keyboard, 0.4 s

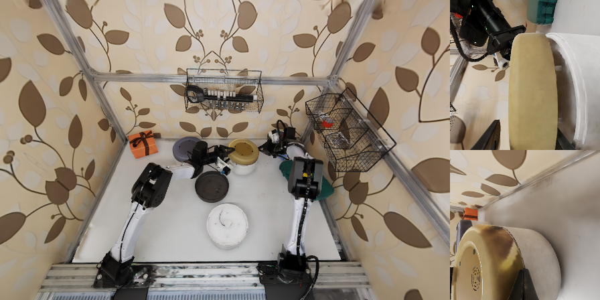R 207 765 692, -69 55 47, 64 76 6, 0. L 50 734 631, 90 15 41, -13 99 -7, 48. Camera 863, 2 75 66, 100 -2 0

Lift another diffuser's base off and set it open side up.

L> r1 x1
